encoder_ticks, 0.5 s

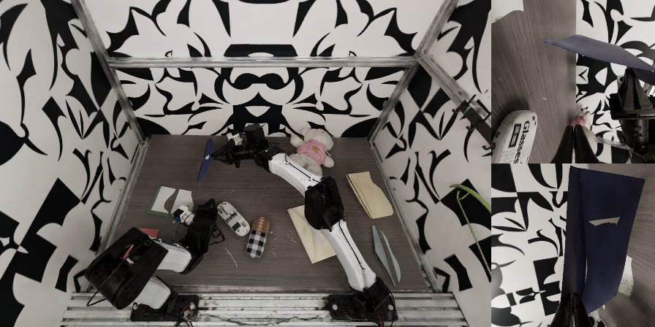R joints 35 149 135 -11 -48 73, 483 176 183, 8 95 -29, -6 -28 -96, 1. L joints -33 85 12 56 -27 -98, 325 181 106, 96 -10 -27, 27 -3 96, 0. Camera -123 66 904, 62 -1 -78, 0 -100 1
2450,3748,3585,1919,1504,2879,1,1677,3010,2186,2690,1744,935,0

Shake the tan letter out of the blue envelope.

2449,3749,3589,1933,1503,2879,0,1677,3010,2186,2689,1744,935,0
